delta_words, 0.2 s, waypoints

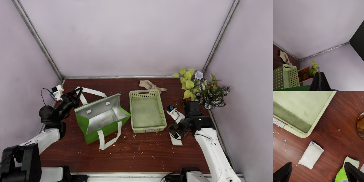R 218 728 356, -10 90 42, 79 -18 58, 92. L -300 587 486, 57 -23 79, 9 -94 -34, 3. Camera 885, -1 77 63, 100 1 0

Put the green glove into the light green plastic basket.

R right 15 down 18 away 3 tipaway 1 cw 2 tipleft 2 open 1 L left 17 up 13 near 1 tipaway 4 ccw 7 close 3
